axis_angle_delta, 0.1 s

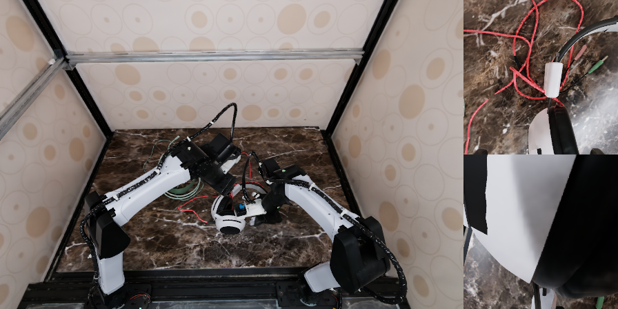R 197 -143 130, -14 39 -91, 97 26 -4, 15. L 302 -35 207, 29 -27 -92, -66 -75 1, 61. Camera -130 -54 880, 64 -1 -77, -2 -100 0

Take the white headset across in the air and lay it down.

right position: -1.0 0.8 1.6; rotation: 0.81 0.00 0.59 6.1; gripper: 0.0
left position: -1.2 -0.4 -0.7; rotation: 0.72 0.68 -0.10 5.0; gripper: 6.0
